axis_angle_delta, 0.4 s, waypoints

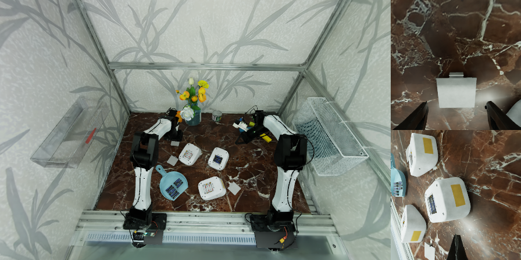R 401 -179 109, -8 66 -75, 59 -58 -57, 0. L 467 204 41, 22 -3 -97, -13 -99 0, 70. Camera -131 60 892, 62 1 -78, 1 -100 0

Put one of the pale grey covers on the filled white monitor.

left position: 1.0 0.1 -2.3; rotation: -0.40 -0.47 0.79 1.3; gripper: 7.0
